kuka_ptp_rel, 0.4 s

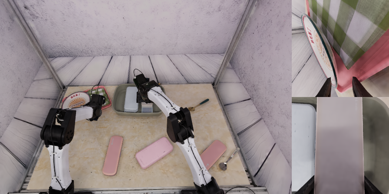R joints 30 145 138 -61 14 29, 528 -60 102, 46 -3 -88, -5 -100 1, 69. L joints -10 125 76 -11 -44 42, 493 336 39, 50 61 -61, -41 -46 -79, 32. Camera -120 -50 890, 65 0 -76, -2 -100 -1

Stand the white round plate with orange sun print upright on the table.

R: PTP_REL {A1 0.03, A2 0.26, A3 0.59, A4 -0.37, A5 -0.07, A6 -0.05}
R: GRIP(27.2)
L: PTP_REL {A1 1.08, A2 1.08, A3 1.11, A4 0.78, A5 0.61, A6 1.22}
L: GRIP(32.3)
